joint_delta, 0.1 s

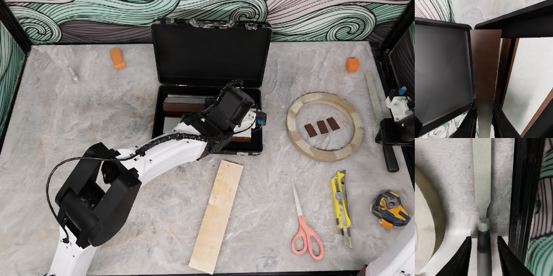R joints -26 124 88 -44 -4 -25, 407 -486 18, 21 -1 -98, -1 -100 1, 41. L joints -43 127 94 -16 -30 59, 462 -23 87, 76 -4 -65, -65 2 -76, 22. Camera -1 7 840, 45 0 -89, 0 -100 0

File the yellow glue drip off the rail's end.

R500500500500500500501 L504514501506506507478
